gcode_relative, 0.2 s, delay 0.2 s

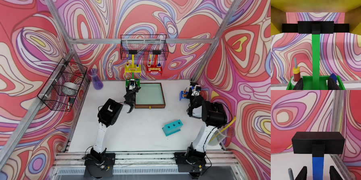R 496 -435 145, 97 -23 3, -23 -97 0, 33. L 543 83 198, 98 -2 20, -1 -100 -2, 32. Camera -122 58 885, 64 0 -77, -1 -100 -1

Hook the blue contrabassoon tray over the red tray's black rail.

T1 G91 G1 X-0.5 Y-0.9 Z0.0 A0.0 B0.0 C0.0 S32.6
T2 G91 G1 X0.0 Y0.0 Z0.0 A0.0 B0.0 C0.0 S32.6
